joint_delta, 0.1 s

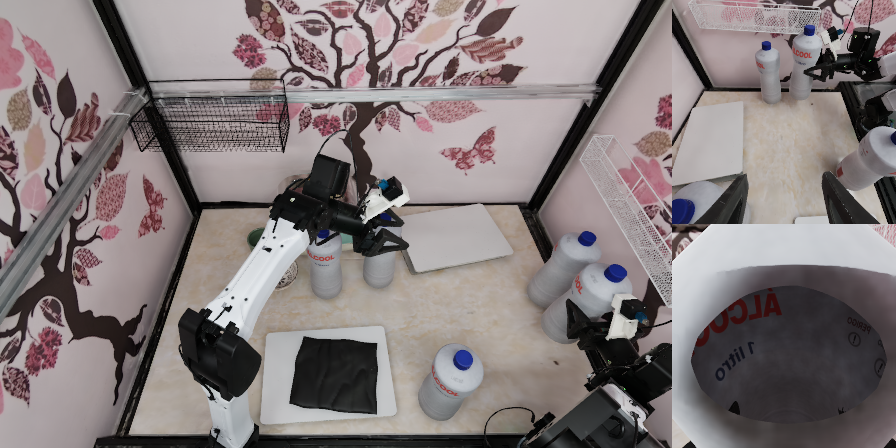R joints -60 59 12 39 -61 -7, 255 -445 200, 100 3 -7, 3 -100 0, 77. L joints -28 104 112 -51 53 34, 327 -28 364, 2 -91 -42, -100 -3 2, 54. Camera -128 87 918, 66 1 -75, -1 -100 -2

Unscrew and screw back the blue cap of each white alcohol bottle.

R555470537458441467460 L500500500500500500501
